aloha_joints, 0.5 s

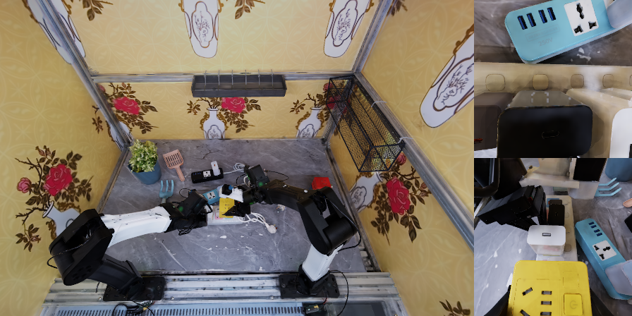R joints 29 98 54 -14 -47 -49, 269 -19 105, -4 81 -58, 100 3 -2, 59. L joints -45 88 42 -20 -7 -47, 243 92 45, 38 -20 -90, 2 -97 22, 0. Camera -134 -62 882, 65 0 -76, -1 -100 -1
[-0.783, 1.528, 0.730, -0.347, -0.115, -0.816, 0.00, 0.502, 1.718, 0.936, -0.250, -0.821, -0.848, 0.64]

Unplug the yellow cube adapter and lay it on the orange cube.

[-0.785, 1.519, 0.758, -0.453, -0.132, -0.821, 0.00, 0.472, 1.691, 1.004, -0.424, -0.797, -0.922, 0.20]
